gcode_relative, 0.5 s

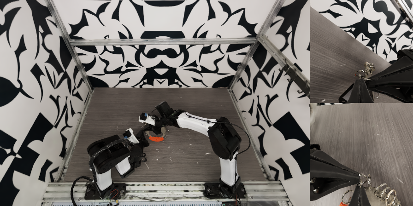R 306 106 113, -1 75 -66, 100 -3 -5, 2. L 291 132 106, 99 -12 -10, -3 -79 61, 2. Camera -128 61 899, 63 -1 -78, -1 -100 1

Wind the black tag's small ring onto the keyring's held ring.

T1 G91 G1 X0.0 Y0.0 Z0.0 A-0.6 B7.9 C-6.7 S0.2
T2 G91 G1 X0.2 Y-0.3 Z0.0 A0.0 B-0.1 C0.4 S0.0
